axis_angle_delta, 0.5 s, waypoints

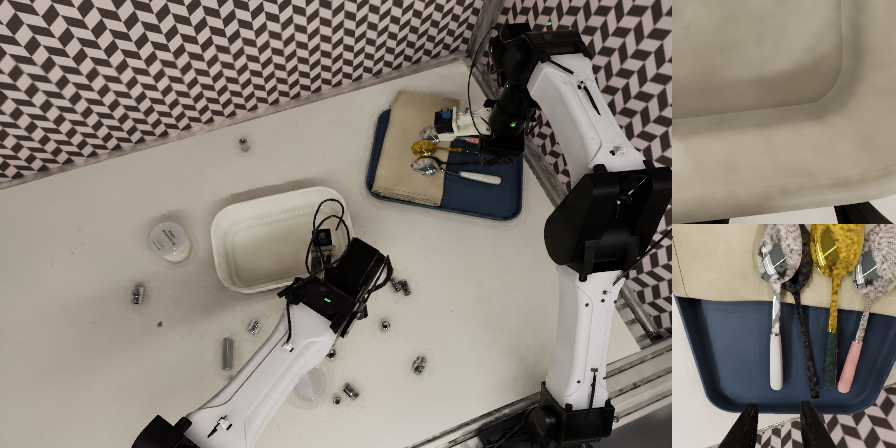R 452 -420 87, -2 0 -100, 87 -49 -2, 28. L 316 -53 22, 33 -6 -94, -21 -98 -1, 66. Camera 142 1 766, 37 -15 -92, -35 -94 1

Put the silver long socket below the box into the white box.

right position: 0.0 0.0 0.0; gripper: 2.7
left position: -0.2 0.4 -0.6; rotation: 0.57 0.49 -0.66 0.8; gripper: 6.6
